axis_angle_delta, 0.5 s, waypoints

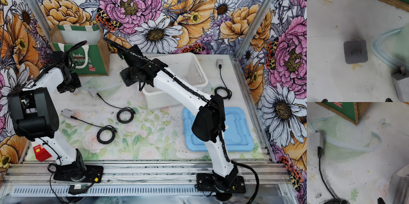R 391 129 219, 55 46 -70, 65 -76 2, 28. L 389 425 108, 39 22 -89, 49 -87 0, 55. Camera -162 -7 844, 55 2 -83, 6 -100 2

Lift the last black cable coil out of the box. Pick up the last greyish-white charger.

right position: 0.4 -7.1 4.0; rotation: -0.42 0.67 -0.62 7.1; gripper: 4.0
left position: 0.0 0.0 0.0; gripper: 5.6
